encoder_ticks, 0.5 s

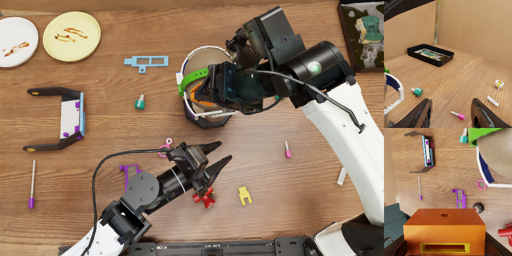R joints 28 96 107 -73 -32 40, 300 6 308, 13 66 -74, -1 -75 -66, 52. L joints -45 53 16 36 13 -6, 205 -14 238, 52 -86 -2, -85 -52 12, 34. Camera 36 34 888, 33 1 -94, -3 -100 -3
2362,3136,3262,1218,1683,2501,52,1541,2654,2230,2456,2202,1981,34

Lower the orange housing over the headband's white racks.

2440,3232,3393,1093,1930,2476,11,1299,2742,2141,2564,1747,2018,35
